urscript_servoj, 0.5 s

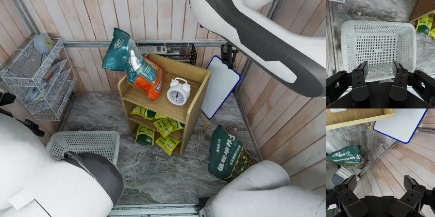R joints 31 -35 -6 -113 -27 73 -75, 335 -290 578, 9 -39 -92, 75 -58 32, 85. L joints 62 -56 -13 -159 -28 93 16, 225 424 323, 16 -30 -94, -4 -95 30, 46. Camera -120 -48 890, 63 -2 -78, -2 -100 0
servoj([0.5482, -0.6165, -0.0980, -1.9658, -0.4765, 1.2827, -1.3067]) # right
rq_move(0) # right
servoj([1.0840, -0.9718, -0.2282, -2.7784, -0.4938, 1.6316, 0.2735]) # left
rq_move(118) # left

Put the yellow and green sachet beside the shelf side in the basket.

servoj([0.6024, -0.6733, -0.0118, -2.0842, -0.5216, 1.3078, -1.3268]) # right
servoj([1.0338, -0.9798, -0.1775, -2.6696, -0.5756, 1.4645, 0.2041]) # left
rq_move(100) # left
